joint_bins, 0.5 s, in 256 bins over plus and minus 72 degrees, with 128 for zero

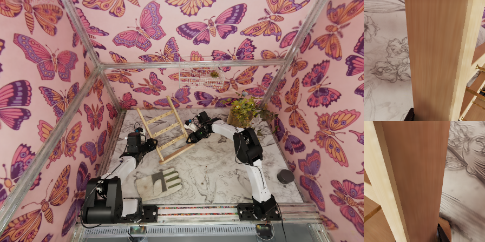R joints 29 134 103 -39 -39 -10, 401 29 58, -7 68 -73, 69 -50 -53, 28. L joints -2 76 35 0 21 -27, 356 242 124, 71 -36 -60, 5 -83 56, 32. Camera -123 63 904, 64 1 -77, -1 -100 -2

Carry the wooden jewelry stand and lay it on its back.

136 134 143 106 136 159 0 145 167 167 81 157 154 0
